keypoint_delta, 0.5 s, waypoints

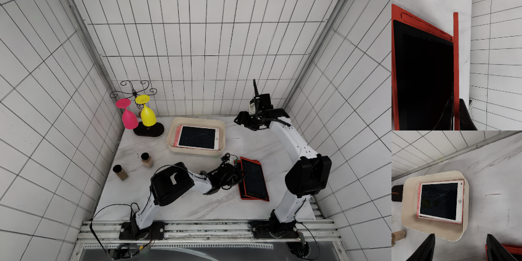R 236 647 581, -33 78 54, 90 43 -7, 62. L 250 813 368, 84 39 38, 42 -91 2, 5. Camera 892, -1 77 63, 100 1 0

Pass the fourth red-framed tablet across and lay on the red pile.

R458536525569553499601488491 L504526505500483512491506512
